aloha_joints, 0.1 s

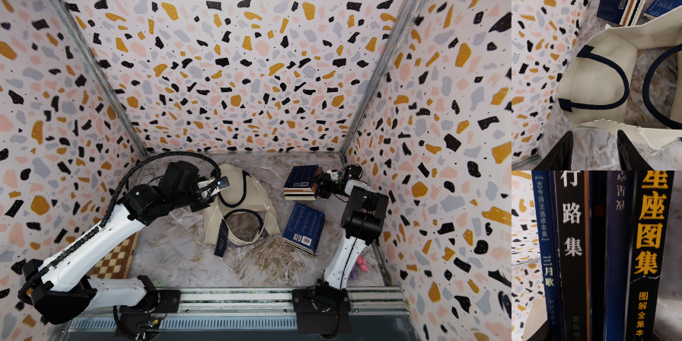R joints -22 120 78 -24 -59 32, 463 -335 94, 52 72 -46, -33 -33 -88, 56. L joints -43 75 83 -51 -8 37, 279 76 311, 63 -40 -67, -78 -35 -52, 39. Camera -122 -67 895, 64 -1 -77, 0 -100 0
[-0.747, 1.304, 1.441, -0.888, -0.132, 0.650, 0.42, -0.389, 2.096, 1.368, -0.423, -1.034, 0.567, 0.61]

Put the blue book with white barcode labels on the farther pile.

[-0.745, 1.301, 1.448, -0.855, -0.126, 0.646, 0.43, -0.405, 2.144, 1.332, -0.097, -1.212, 0.651, 0.18]
